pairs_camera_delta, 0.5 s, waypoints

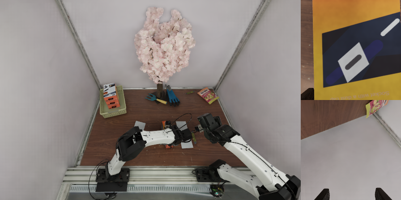R 409 137 733, 63 -17 76, -30 -95 4, 59. L 117 267 849, -10 23 97, 99 -4 11, 87. Camera 887, -2 -64 -77

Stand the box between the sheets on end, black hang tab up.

R: grip=+1 | L: position x=+6 y=-14 z=-14 rotation rx=+12.9 ry=+0.5 rz=-2.5 grip=+1
